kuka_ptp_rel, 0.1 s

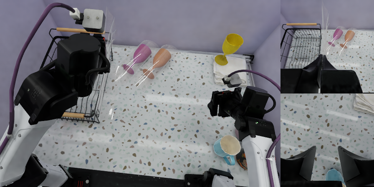R joints -13 61 53 -35 -18 -15, 299 -323 182, 74 14 -66, 18 -98 -1, 56. L joints -44 94 128 -60 -39 -14, 347 110 446, 94 -4 -34, -5 -100 -5, 1. Camera 5 -14 867, 44 1 -90, 1 -100 0

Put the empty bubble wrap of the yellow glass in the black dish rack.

R: GRIP(56.4)
L: PTP_REL {A1 2.37, A2 1.30, A3 1.56, A4 1.25, A5 1.82, A6 1.45}
L: GRIP(0.0)
